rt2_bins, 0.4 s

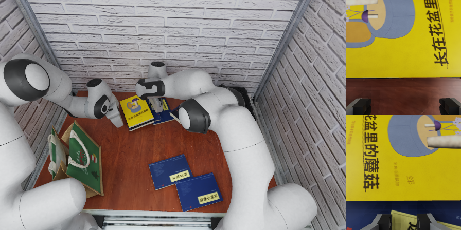R 645 66 39, -9 14 -99, 91 42 -2, 26. L 558 245 31, 8 -19 -98, -91 -41 1, 74. Camera -115 -40 891, 63 -1 -78, 1 -100 3

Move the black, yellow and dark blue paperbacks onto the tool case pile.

0 128 128 128 128 128 128 169 128 128 128 128 128 128 9
